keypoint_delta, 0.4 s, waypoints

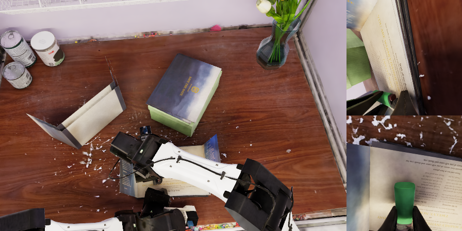R -72 834 222, -3 99 15, 98 0 21, 23. L -46 849 161, 22 70 68, -19 72 -67, 0. Camera 874, -2 90 43, 100 2 0

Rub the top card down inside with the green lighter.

R533503501552502502506497492 L486513494486511490488513491
